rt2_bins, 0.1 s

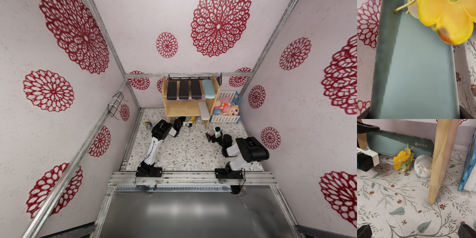R 322 -214 86, 86 43 -28, 45 -89 -1, 91. L 522 31 69, 92 -37 -10, -6 13 -99, 75. Camera -161 52 878, 63 3 -78, 2 -100 -2

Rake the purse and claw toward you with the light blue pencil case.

0 128 128 128 128 128 128 0 125 134 129 126 130 142 160
